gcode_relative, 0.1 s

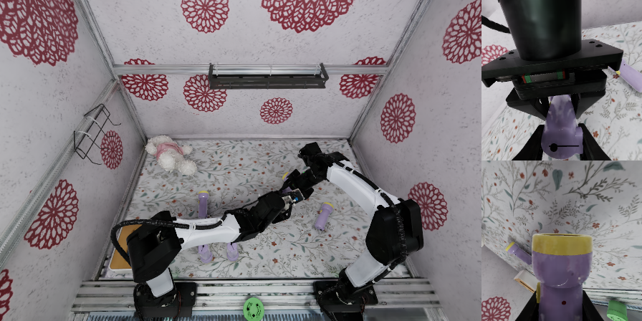R 310 -123 163, 7 51 -86, -67 -61 -41, 36. L 276 -102 189, 71 -56 -42, -70 -51 -50, 37. Camera -131 53 888, 64 -1 -77, -1 -100 0

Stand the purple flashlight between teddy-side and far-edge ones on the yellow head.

T1 G91 G1 X0.5 Y-1.0 Z0.0 A0.0 B-0.1 C-0.1 S0.0
T2 G91 G1 X-0.1 Y0.8 Z-0.2 A0.0 B0.0 C0.0 S0.1
